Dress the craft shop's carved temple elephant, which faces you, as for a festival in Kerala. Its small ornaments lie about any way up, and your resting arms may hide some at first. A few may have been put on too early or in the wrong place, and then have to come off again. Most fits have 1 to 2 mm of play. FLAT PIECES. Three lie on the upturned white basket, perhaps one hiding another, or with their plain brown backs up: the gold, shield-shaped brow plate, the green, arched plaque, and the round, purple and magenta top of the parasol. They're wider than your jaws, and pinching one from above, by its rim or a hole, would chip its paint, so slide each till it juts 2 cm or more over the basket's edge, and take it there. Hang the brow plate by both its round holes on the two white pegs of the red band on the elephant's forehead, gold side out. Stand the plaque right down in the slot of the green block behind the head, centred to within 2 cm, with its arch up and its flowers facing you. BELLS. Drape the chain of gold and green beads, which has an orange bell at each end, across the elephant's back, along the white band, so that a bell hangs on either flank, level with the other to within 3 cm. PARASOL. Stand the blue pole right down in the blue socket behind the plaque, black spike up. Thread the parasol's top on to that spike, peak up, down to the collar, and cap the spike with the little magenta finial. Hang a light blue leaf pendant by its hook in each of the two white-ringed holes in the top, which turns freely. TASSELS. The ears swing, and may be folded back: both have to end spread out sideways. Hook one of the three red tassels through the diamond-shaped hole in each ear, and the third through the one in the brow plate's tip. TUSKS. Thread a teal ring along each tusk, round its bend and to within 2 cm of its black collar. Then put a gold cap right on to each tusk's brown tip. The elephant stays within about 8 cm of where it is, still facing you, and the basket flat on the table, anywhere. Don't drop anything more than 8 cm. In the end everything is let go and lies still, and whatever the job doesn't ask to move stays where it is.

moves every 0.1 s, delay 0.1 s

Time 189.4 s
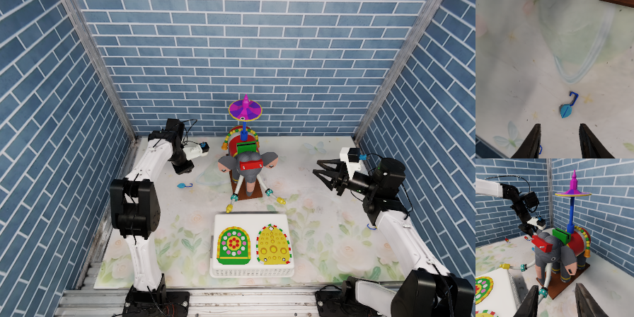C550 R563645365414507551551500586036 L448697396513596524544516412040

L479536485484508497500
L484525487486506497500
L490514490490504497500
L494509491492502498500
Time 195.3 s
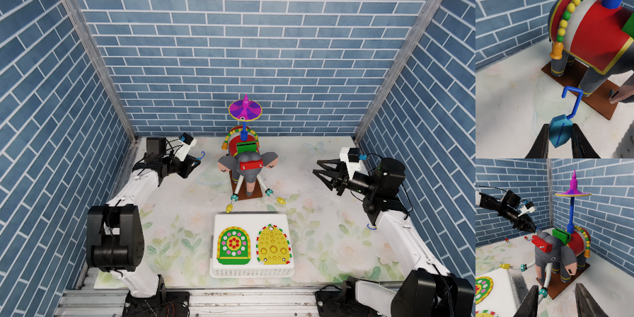C550 R563645365414507551551500586036 L468673394566543561572484432023

L560402488524521458500
L560406484522527461500
L558416481518531468500
L554430480514532474500
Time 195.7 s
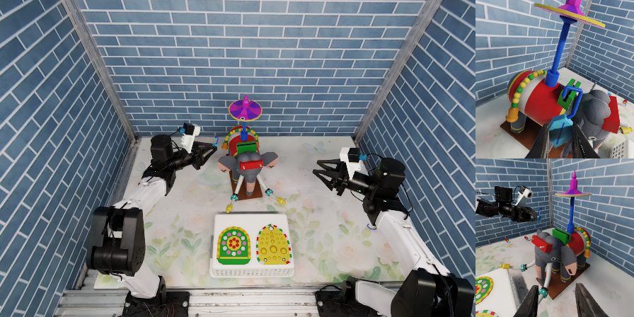C550 R563645365414507551551500586036 L486652393588503548546471416023

L546441486511527482500
L539449491510521487500
L529464502509511492500
L523478512507504496500
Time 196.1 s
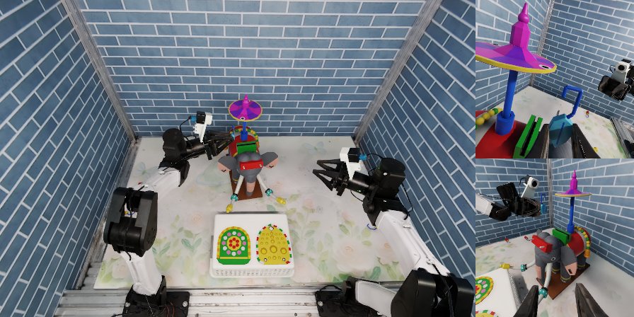C550 R563645365414507551551500586036 L500640392596488524520470407023

L517487512505500498500
L513489510505499498500
L508490505504498498500
L504491503504498498500
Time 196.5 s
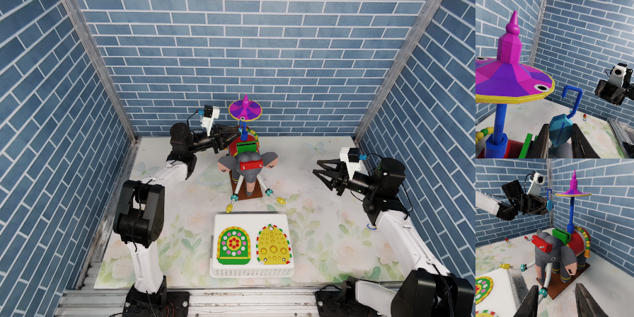C550 R563645365414507551551500586036 L504638395597486521516472406023

L502491502503497498500
L502491502503497498500
L502491501504497498500
L502491501504497498500
L501491501504497499500
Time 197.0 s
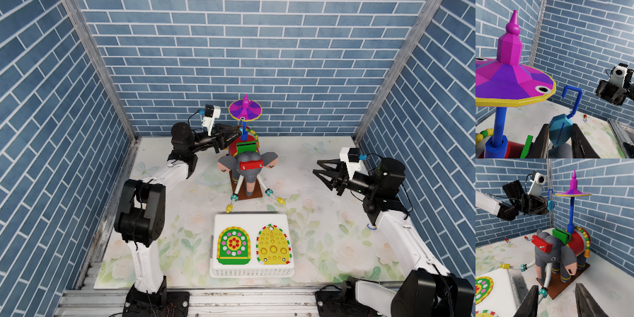C550 R563645365414507551551500586036 L505638396597486522517471406023

L501492501503498499500
L500493500503499499500
L500494499
L500497498
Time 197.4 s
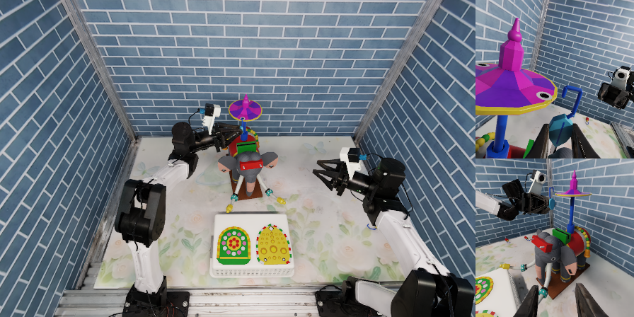C550 R563645365414507551551500586036 L505637396596485523518473406023

L500498498
L500498499
L500499499
hold
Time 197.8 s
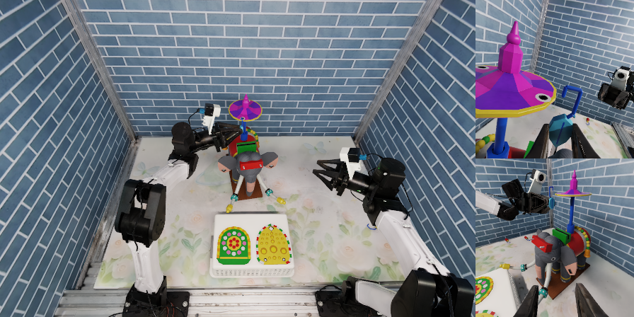C550 R563645365414507551551500586036 L505637396596484523518473405023

hold
L500498501501500499500
L501496503501499498500
L502498506
L502503509498499499500
L502508511496500500500
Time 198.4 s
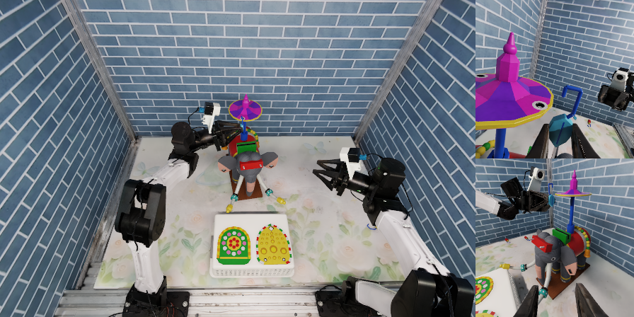C550 R563645365414507551551500586036 L505634396596482522518477404023

L501511513495500501500
L501511514495499501500
L501512512496499501500
L501514511496499501500
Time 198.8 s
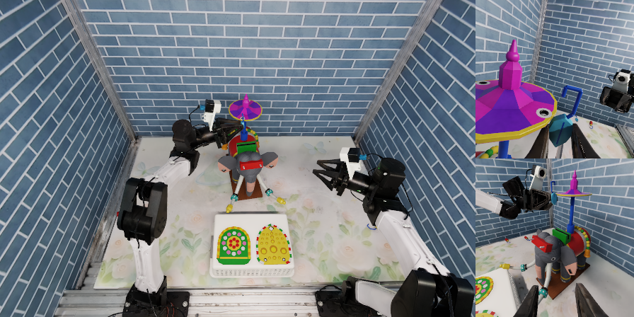C550 R563645365414507551551500586036 L506633398596482522518478404023

L501517510496499501500
L501519509495499501500
L500517508495499501500
L500515507496499501500
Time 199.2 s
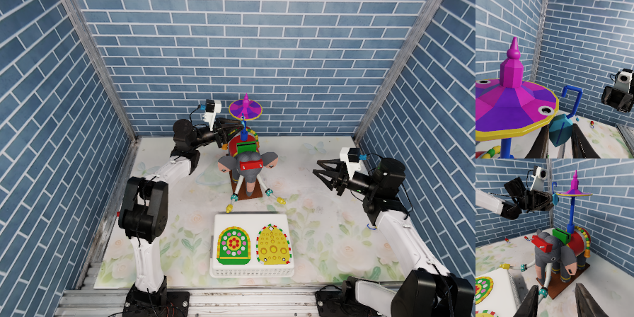C550 R563645365414507551551500586036 L506634399596482523518478404023

L500514507496500501500
L500514506496500501500
L500514506496500501500
L500512505496500501500
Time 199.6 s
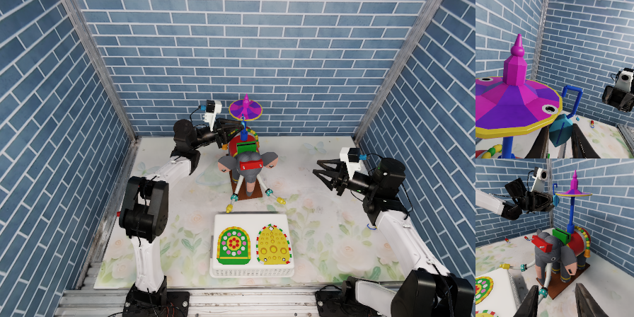C550 R563645365414507551551500586036 L506635400596482523518477404023

L500510505497500501500
L500508503
L500505502
hold
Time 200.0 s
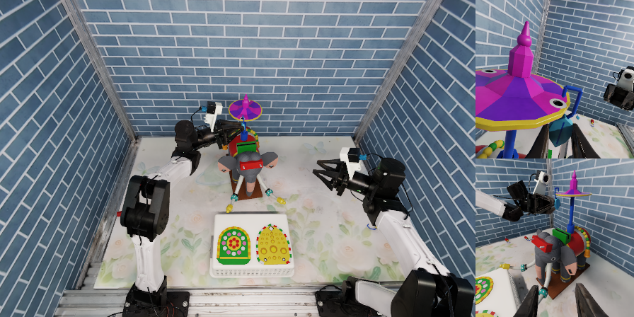C550 R563645365414507551551500586036 L506638401596484523519475405023

hold
hold
hold
L498499501501499500500
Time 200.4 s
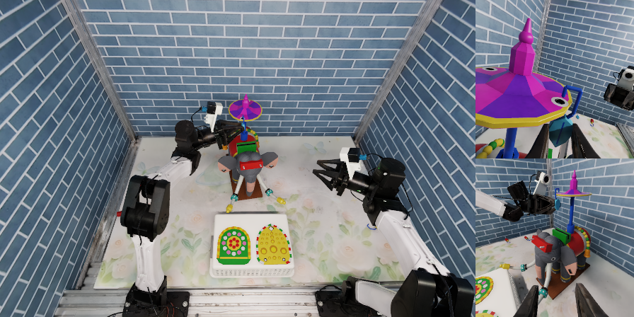C550 R563645365414507551551500586036 L506638401596484523519475405023

L495498502502498500500
L494498502502497500500
L495501503502497500500
L494504504
L494504504
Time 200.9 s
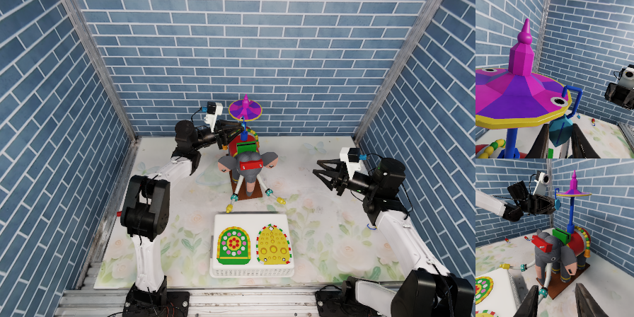C550 R563645365414507551551500586036 L506638401596484523519477405023

L494506504
L494508504
L494509503
L494511503499498499500
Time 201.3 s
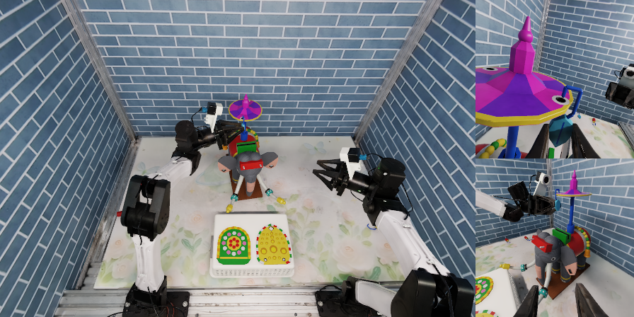C550 R563645365414507551551500586036 L506639401596484523519477405023

L497509501
L499506500498499499500
L498504499
L498503499
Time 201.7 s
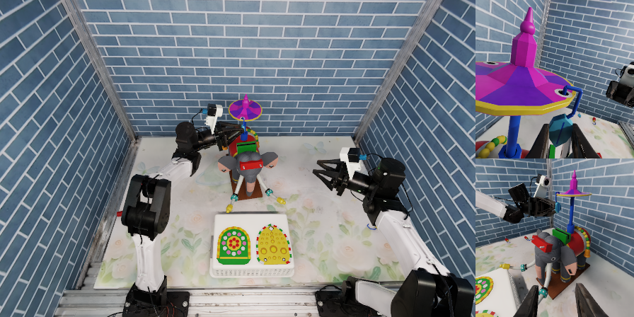C550 R563645365414507551551500586036 L506640401596484523519476405023

L498503499
L498503499
L498502499
hold
L499498500
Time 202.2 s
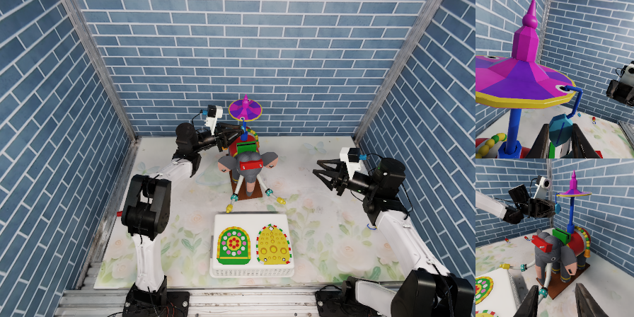C550 R563645365414507551551500586036 L506642401596484524520475405023

L499497500
L499498500
hold
hold
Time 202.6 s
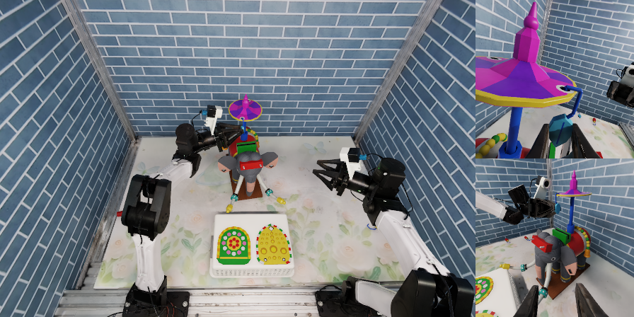C550 R563645365414507551551500586036 L506642401596484525520475405023

hold
R490496512513499493507 L499499499500500500517
R480492524526498486507 L499499499500500500517
R467485541542497477505 L499499500500500500511
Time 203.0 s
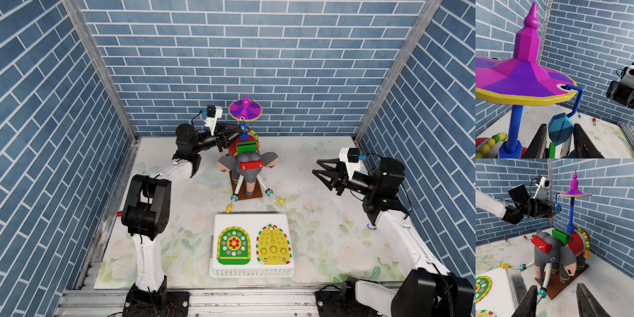C550 R560645367414507550549492587043 L506642401596484525520474405039

R461479552554496472500 L499498500
R457474559563497470500 L486495491502502501500
R455474561567498469500 L474493483504504501500
R454478560566499470500 L460501474505502505500
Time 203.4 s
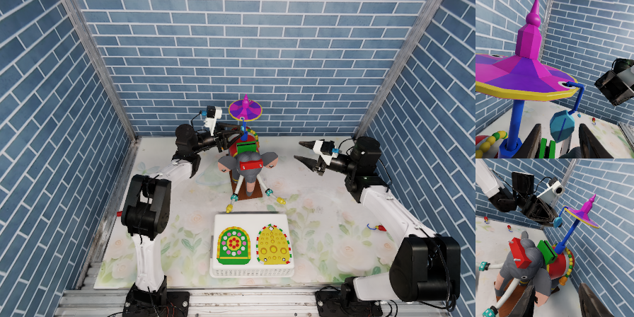C550 R545639383411506545532438571043 L503643400596485525520473406039

R453481558563499472500 L453504468507500509500
R460484551555500476500 L451506453509498513500
R467487545547500481500 L452507443510496517500
R476492536535500486500 L451508437510495517500
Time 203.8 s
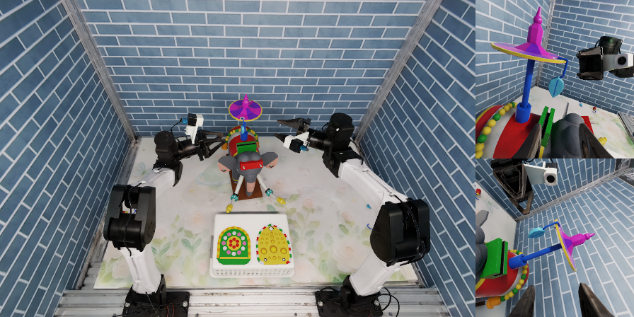C550 R530632398410501543510404524043 L485645389595492530528479406039

R481495530527500489500 L451508436509495516500
R486499521517500493500 L455511446507494514500
R489501515510500495500 L459515454504493511500
R493503510504500497500 L469515465501494508500
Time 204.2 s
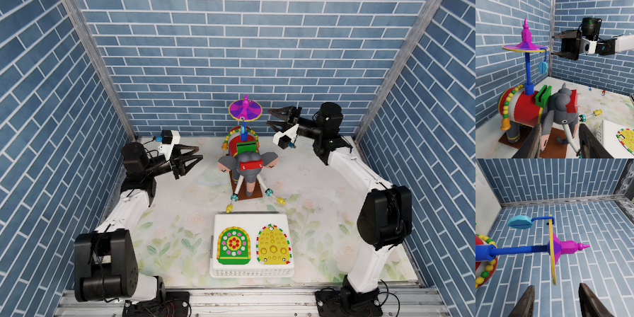C550 R526630405409498542502400501043 L468643372591501542542495409039

R495504507 L476514472500495506500
R496506506 L485508481500497504500
R496507505 L490505486501499503500
R496507505 L496504490
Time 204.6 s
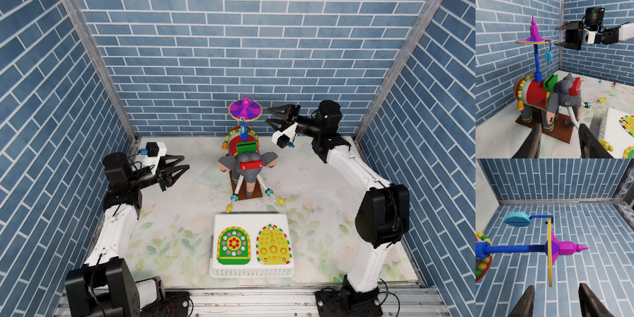C550 R525629406409498541501400498043 L460645366586505550550499413039

R496507505 L499505493
R497506504 L502504494499503500500
R499504503 L502503494499503500500
L502503494499503500500
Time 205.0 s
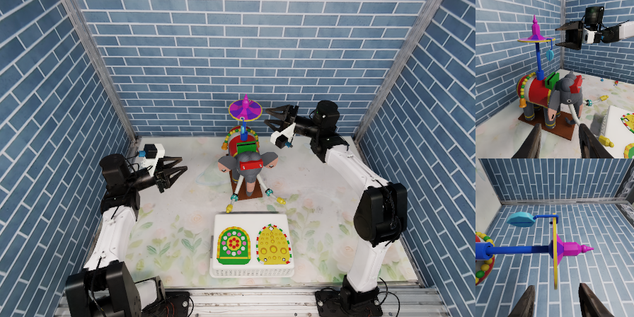C550 R524631407409500541500400500043 L460645366586506551551500414039

L502502494499503500500
L502501495
L502501497
L501500498
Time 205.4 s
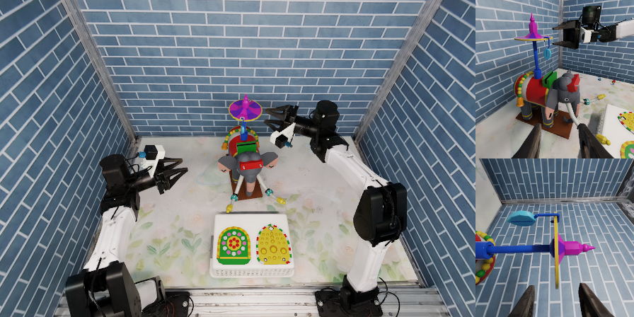C550 R524631407409500542500400500043 L460646365587506549549499413039

hold
hold
hold
hold
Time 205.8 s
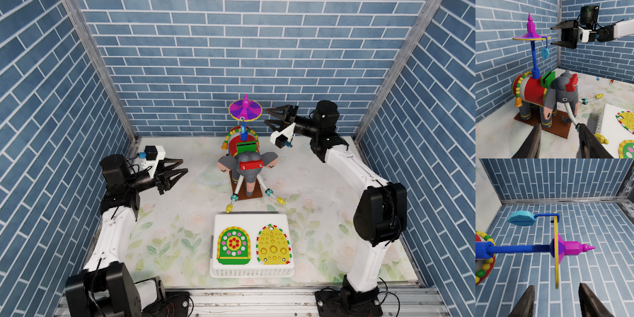C550 R524631407409500542500400500043 L460646364588506548548499412039

R495500503
R491500506501501500500
R486501508
R484504508
R484504508
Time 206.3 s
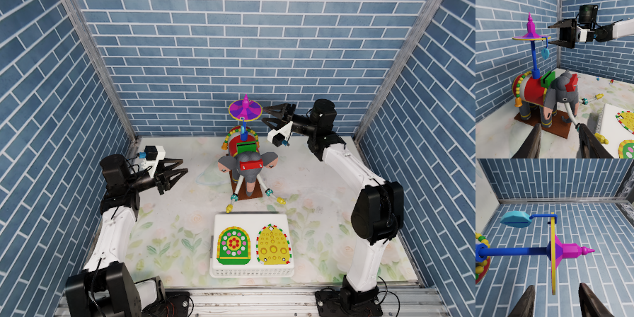C550 R521630409409499542501400498043 L460646364587506548548499412039

R486504508
R488502506
R490502504
R494502502
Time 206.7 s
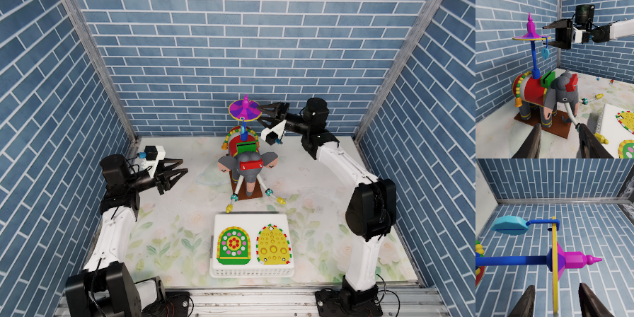C550 R516630410409499542501400498043 L460646364587506548548499412039

R497503501
R499503502
R500503502
R499503501
